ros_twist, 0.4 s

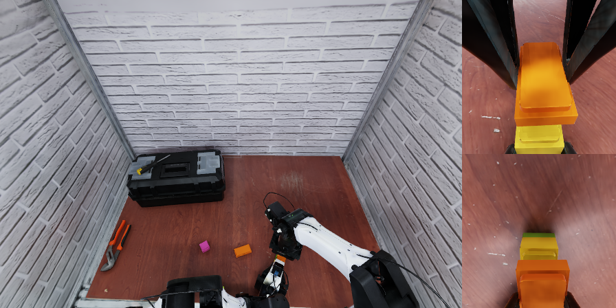R 233 -171 65, 0 0 -100, -40 -92 0, 30. L 195 -150 17, 85 -40 -33, -43 -90 -1, 30. Camera -53 -12 891, 69 4 -72, 3 -100 -3

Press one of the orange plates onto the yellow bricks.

right_twist: {linear: {x: -0.002, y: 0.003, z: -0.007}, angular: {x: 0.00, y: 0.00, z: -0.01}}
right_gripper: {position: 0.000}
left_twist: {linear: {x: 0.000, y: 0.000, z: 0.000}, angular: {x: 0.00, y: 0.00, z: 0.00}}
left_gripper: {position: 0.000}
